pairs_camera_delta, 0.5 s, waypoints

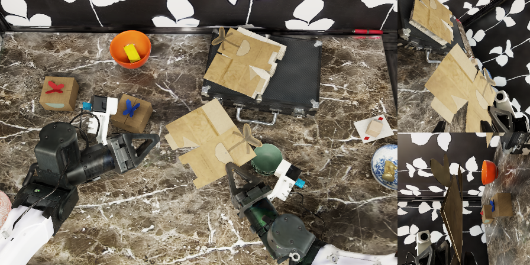R 67 75 807, -50 -78 38, 4 42 91, 2. L -98 14 786, 83 -34 44, 47 1 -88, 29. Camera 939, -2 -40 -92

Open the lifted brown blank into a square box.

R: position x=+0 y=-1 z=-1 rotation rx=+0.1 ry=-0.1 rz=+0.3 grip=-2 | L: position x=+1 y=+2 z=+3 rotation rx=-1.3 ry=+1.7 rz=-0.7 grip=+1
